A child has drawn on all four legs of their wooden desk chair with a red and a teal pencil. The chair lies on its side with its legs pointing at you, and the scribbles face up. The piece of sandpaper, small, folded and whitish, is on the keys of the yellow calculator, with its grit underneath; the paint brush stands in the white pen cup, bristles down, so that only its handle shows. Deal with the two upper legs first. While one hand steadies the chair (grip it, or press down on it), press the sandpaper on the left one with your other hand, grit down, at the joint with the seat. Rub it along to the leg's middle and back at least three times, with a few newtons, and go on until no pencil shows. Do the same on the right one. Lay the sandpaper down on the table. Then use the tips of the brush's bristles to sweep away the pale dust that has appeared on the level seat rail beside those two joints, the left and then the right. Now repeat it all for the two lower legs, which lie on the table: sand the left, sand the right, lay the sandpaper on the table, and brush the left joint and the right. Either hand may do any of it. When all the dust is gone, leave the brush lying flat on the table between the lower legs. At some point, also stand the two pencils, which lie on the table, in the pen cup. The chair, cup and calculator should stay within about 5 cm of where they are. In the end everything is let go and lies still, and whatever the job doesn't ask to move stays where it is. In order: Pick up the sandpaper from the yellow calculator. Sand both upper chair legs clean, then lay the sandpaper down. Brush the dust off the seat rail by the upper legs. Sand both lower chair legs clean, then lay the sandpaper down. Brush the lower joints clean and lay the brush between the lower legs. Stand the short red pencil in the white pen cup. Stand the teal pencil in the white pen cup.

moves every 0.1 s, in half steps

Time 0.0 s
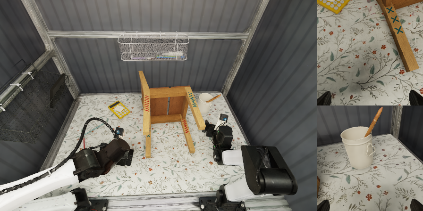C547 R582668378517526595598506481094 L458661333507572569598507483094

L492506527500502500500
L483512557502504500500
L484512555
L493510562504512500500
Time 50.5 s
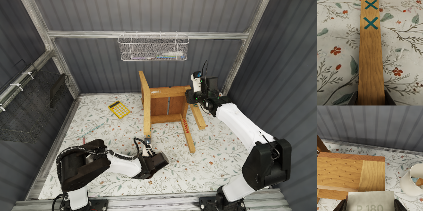C547 R543631398480552583597500523054 L488694345496564577600500505028

R506554472482500495500
R508554452480500494500
R514552423480500494500
R516552397476500494500
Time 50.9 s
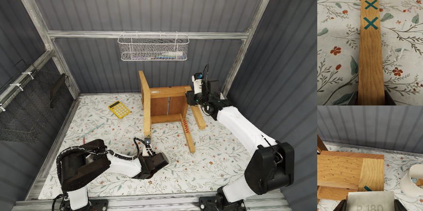C547 R544631397480549585597500523054 L488694345496564577600500505028

R517552393476500494500
R515554391474500494500
R515552391475502492500
R515552385475502492500
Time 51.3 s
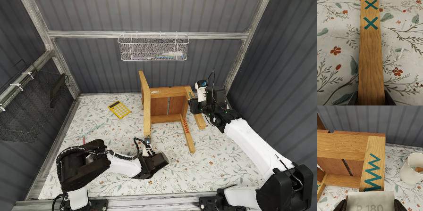C547 R545630383479549584597500524054 L488694345496564577600500505028

R515552411475502492500
R516550423476504494500
R516548431478504494500
R513544463480506494500
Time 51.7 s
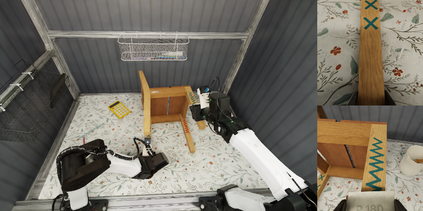C547 R546630372478550584597500525054 L488694345496564577600500505028

R508544497480506494500
R503544538480506494500
R501540564482506495500
R498534574484504495500
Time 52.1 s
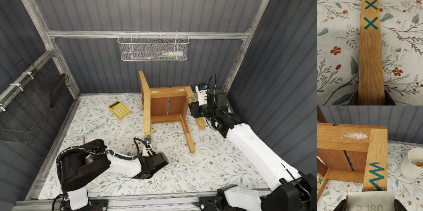C547 R545631380479550584597500524054 L488694345496564577600500505028

R502540548482504495500
R503544542480502494500
R502546550480502494500
R500546570480502494500
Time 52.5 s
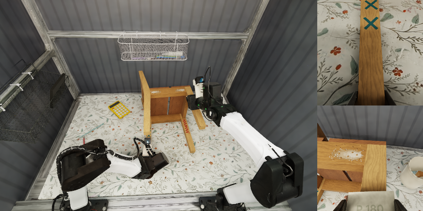C547 R544631391480550584597500523054 L488694345496564577600500505028

R502546548480502494500
R501548532480500494500
R502550524479500492500
R504552496479500492500
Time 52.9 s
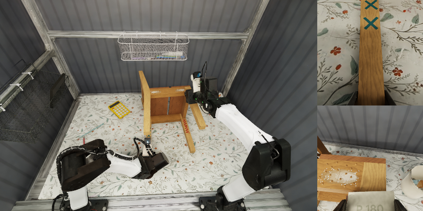C547 R543631400480550584597500523054 L488694345496564577600500505028

R507554462477500492500
R514554423476500494500
R520552395476500494500
R522550379475500492500
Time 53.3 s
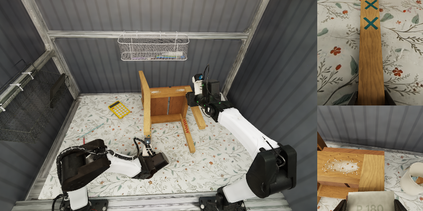C547 R544631393480549585597500523054 L488694345496564577600500505028

R515554407475502492500
R511552409475502492500
R513552407476502494500
R517550387476502494500
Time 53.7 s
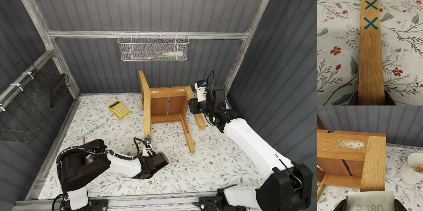C547 R545631383479550584597500524054 L488694345496564577600500505028

R515550407476502494500
R516548421477502492500
R515546433479504492500
R513544465480506494500
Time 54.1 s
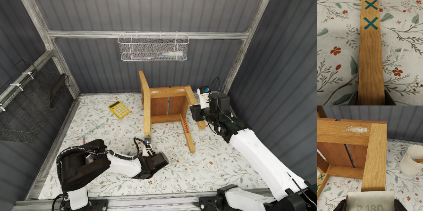C547 R546631372479550584597500525054 L488694345496564577600500505028

R508542497480506494500
R503542538480506494500
R501540564482506495500
R498534576484504495500
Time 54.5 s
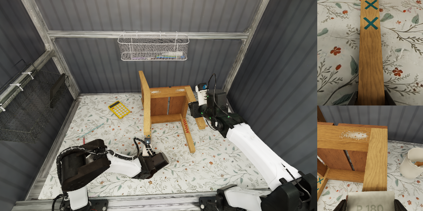C547 R545631380479551584597500524054 L488694345496564577600500505028

R502540548484504495500
R502544544480502494500
R502546550480502494500
R500546570480502494500
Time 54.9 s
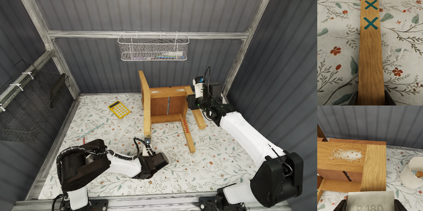C547 R544631391480550584597500523054 L488694345496564577600500505028

R500546546480502494500
R501548532480500494500
R502550524478500494500
R504552496478500494500
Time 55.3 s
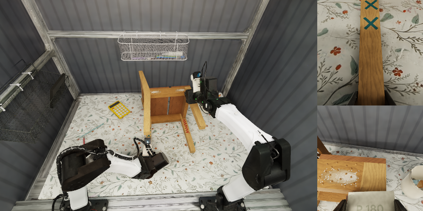C547 R543631399480550584597501523054 L488694345496564577600500505028

R509554463477500492500
R514552423477500492500
R518552395477500492500
R522552379475500492500
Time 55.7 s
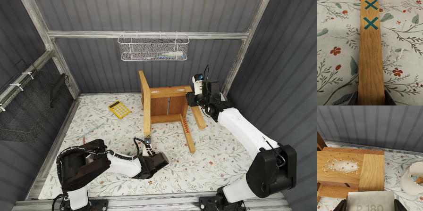C547 R544631395480549585597501523054 L488694345496564577600500505028

R515552407475500492500
R513552411475500492500
R513550407477502492500
R517550387479502492500
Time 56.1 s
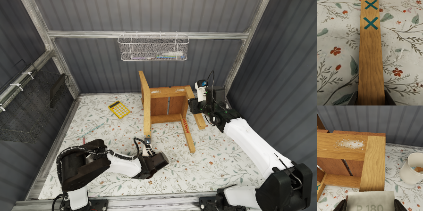C547 R545631381479550584597500524054 L488694345496564577600500505028

R515550407476502494500
R516548421476504494500
R515546433478504494500
R511544465480506494500
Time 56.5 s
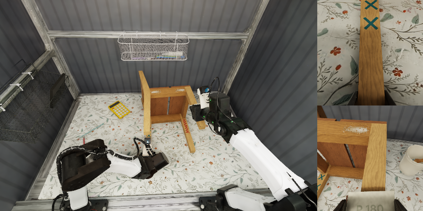C547 R546631372479550584597500525054 L488694345496564577600500505028

R508542497480506494500
R503542538480506494500
R499540564482506495500
R498534576484504495500
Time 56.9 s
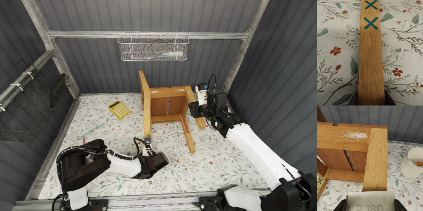C547 R545631378479551584597500524054 L488694345496564577600500505028

R502540548482504495500
R504544544480502494500
R502546548480502494500
R498546570480502494500
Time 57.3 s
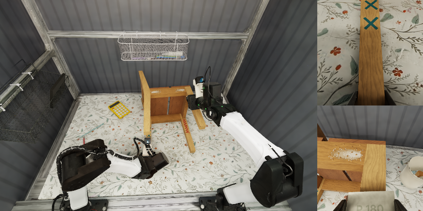C547 R544631389480551584597500523054 L488694345496564577600500505028

R500546546482502495500
R501548532480500494500
R502550524480500494500
R504550496479500492500
